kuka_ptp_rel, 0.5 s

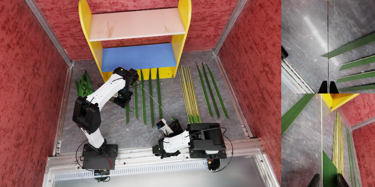R joints 92 107 43 -65 67 73, 152 -128 68, 93 -22 -29, 12 -57 82, 21. L joints -30 99 85 -89 0 -94, 224 172 138, -19 11 -97, 87 -45 -22, 2. Camera -150 47 968, 48 3 -88, 1 -100 -2

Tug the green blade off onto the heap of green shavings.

R: PTP_REL {A1 -3.85, A2 -11.07, A3 -11.76, A4 8.49, A5 2.89, A6 12.36}
R: GRIP(0.0)
L: PTP_REL {A1 10.23, A2 -2.47, A3 -5.05, A4 1.85, A5 -5.69, A6 17.22}
L: GRIP(0.0)
